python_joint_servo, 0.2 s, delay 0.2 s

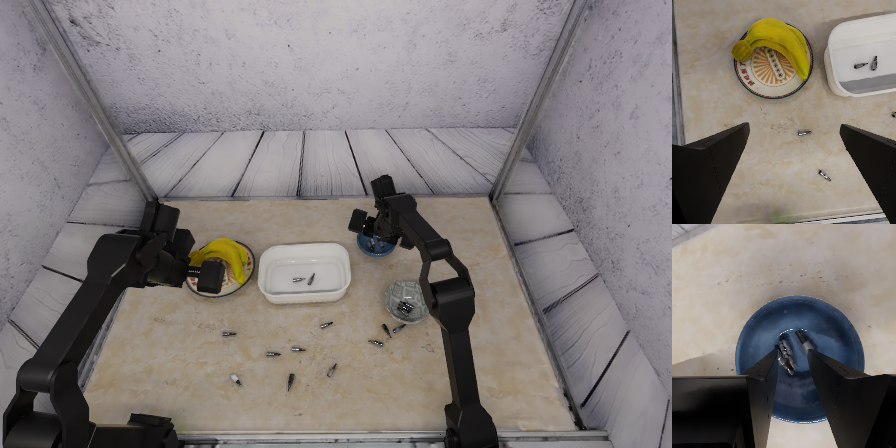R joints 13 136 116 -47 0 30, 541 -174 54, 39 10 -92, -25 -95 -21, 26. L joints -8 79 79 -68 0 0, 300 262 211, 38 -5 -92, -14 -99 0, 85. Camera -128 -56 885, 66 0 -76, -1 -100 -1
right.servo_j([0.235, 2.368, 2.027, -0.815, -0.001, 0.526])
right.gripper.move(0.026)
left.servo_j([-0.135, 1.375, 1.377, -1.183, -0.003, -0.001])
left.gripper.move(0.085)

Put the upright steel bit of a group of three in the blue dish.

right.servo_j([0.234, 2.074, 1.867, -0.949, -0.002, 0.525])
right.gripper.move(0.086)
left.gripper.move(0.086)
